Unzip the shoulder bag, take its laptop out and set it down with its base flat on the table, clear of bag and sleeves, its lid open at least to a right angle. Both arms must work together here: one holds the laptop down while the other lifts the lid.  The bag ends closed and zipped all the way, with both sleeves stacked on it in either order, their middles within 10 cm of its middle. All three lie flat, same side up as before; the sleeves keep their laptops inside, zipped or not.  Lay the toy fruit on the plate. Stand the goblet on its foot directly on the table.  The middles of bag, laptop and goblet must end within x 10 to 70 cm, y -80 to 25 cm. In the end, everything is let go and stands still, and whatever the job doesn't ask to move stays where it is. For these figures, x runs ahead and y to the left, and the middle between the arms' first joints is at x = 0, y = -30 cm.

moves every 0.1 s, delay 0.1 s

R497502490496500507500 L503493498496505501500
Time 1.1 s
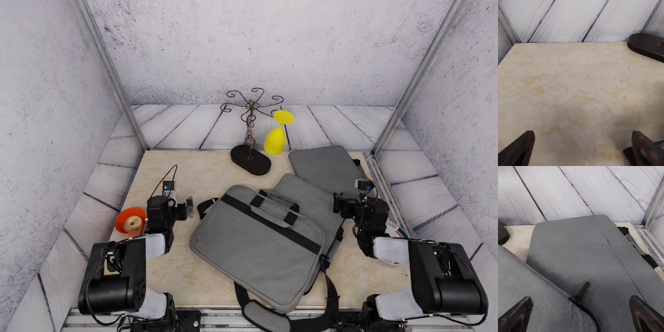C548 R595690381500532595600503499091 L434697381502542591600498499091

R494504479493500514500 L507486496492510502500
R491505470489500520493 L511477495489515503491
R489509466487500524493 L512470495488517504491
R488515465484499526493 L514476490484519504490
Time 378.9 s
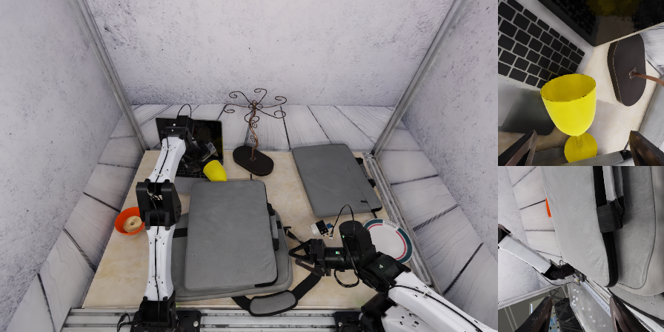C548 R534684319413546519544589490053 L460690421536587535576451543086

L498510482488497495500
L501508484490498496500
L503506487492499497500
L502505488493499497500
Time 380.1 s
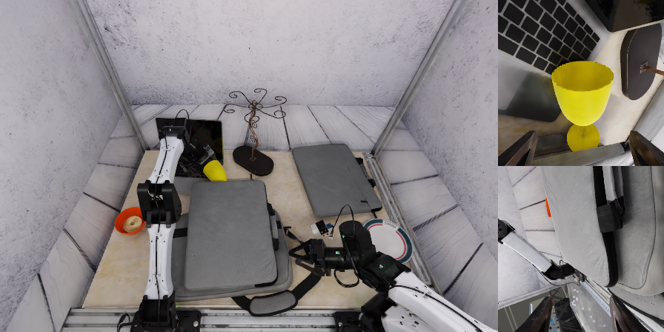C548 R534684319413546519544589490053 L459693417539588525572453551086

hold
hold
hold
hold
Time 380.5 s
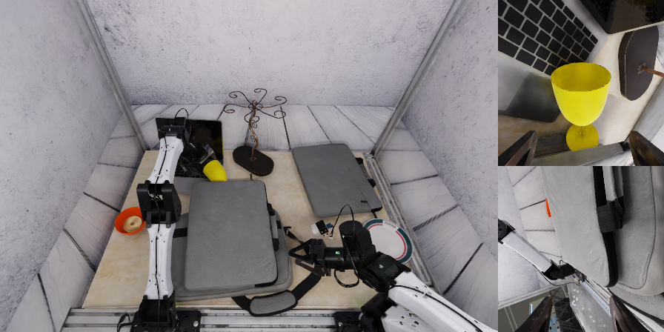C548 R534684319413546519544589490053 L459692417539588526572453551086

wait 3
L504508502
L507517505
L510525507500499500500
L513527509
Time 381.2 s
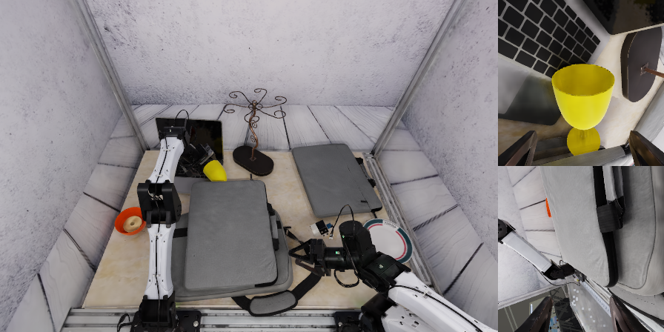C548 R534684319413546519544589490053 L459695417539588525572453551086

L512524510
L514519510503499501500
L513519509
L511519508
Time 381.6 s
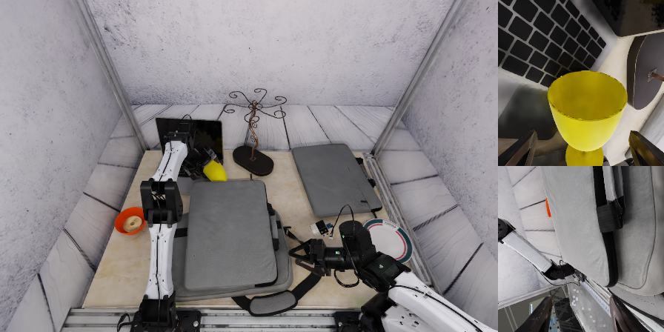C548 R534684319413546519544589490053 L462703419540588525571453553086

L507510508
L506512506
L506515504
L506517503
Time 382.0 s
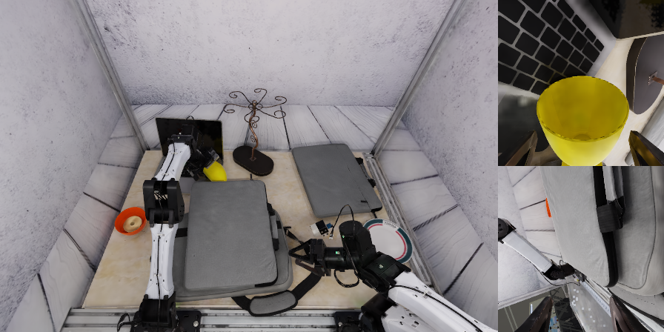C548 R534684319413546519544589490053 L463704422540587528570451552086

L506515502
L506515501
L506514501
L506514502
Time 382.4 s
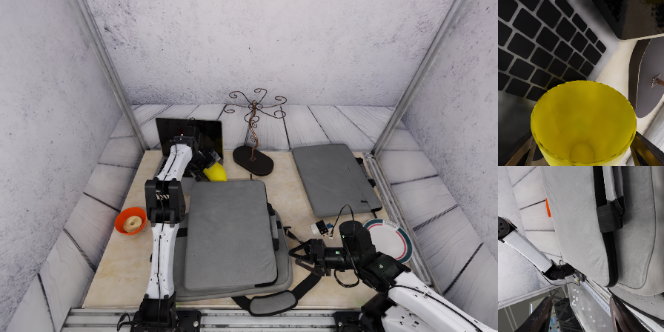C548 R534684319413546519544589490053 L464707422540587528570451552086

L506515502
L505513501
L504510500
L503506500
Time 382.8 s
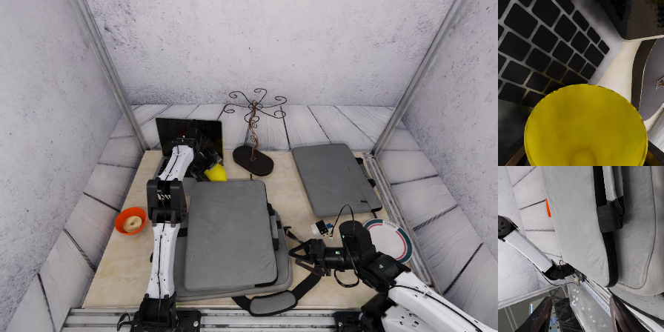C548 R534684319413546519544589490053 L465709423540588527570452552086

L503505500
L503506500500500502483
L503506499500500502483
L503505499500501502490
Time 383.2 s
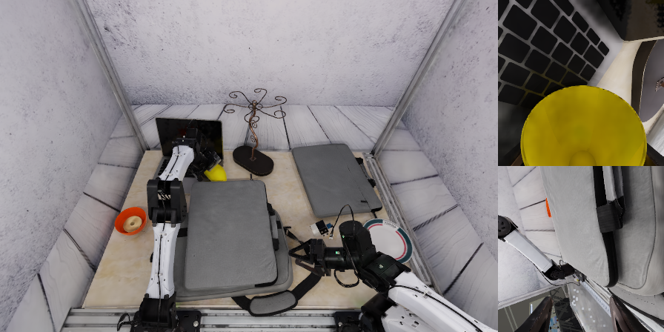C548 R534684319413546519544589490053 L465709423540587528570452552079

L503504498499501501491
L503503498499501501491
L503503498
L503503498
L503503498
L502503498
L502503498
L502503498
L502503498
L502503498
L502503498
L502502498
L502503498
L502503498
L502503498
